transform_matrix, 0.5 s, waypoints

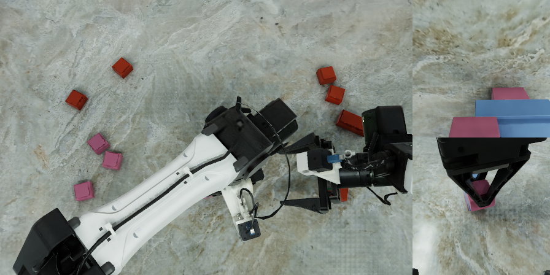R 275 -151 79, 3 91 -42, 100 -4 -1, 90. L 277 -39 68, 1 2 -100, -26 97 2, 30. Camera 152 2 742, 29 -1 -96, -4 -100 0
right matrix: 0.029 0.999 0.034 0.275 0.418 -0.043 0.907 -0.151 0.908 -0.012 -0.419 0.079; gripper: 0.090
left matrix: -0.966 -0.258 0.005 0.277 -0.258 0.966 0.018 -0.039 -0.010 0.016 -1.000 0.068; gripper: 0.030

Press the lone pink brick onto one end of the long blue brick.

right matrix: 0.028 0.999 0.034 0.275 0.418 -0.043 0.907 -0.151 0.908 -0.011 -0.419 0.079; gripper: 0.091
left matrix: -0.972 -0.236 -0.010 0.275 -0.237 0.972 0.009 -0.039 0.008 0.012 -1.000 0.063; gripper: 0.000
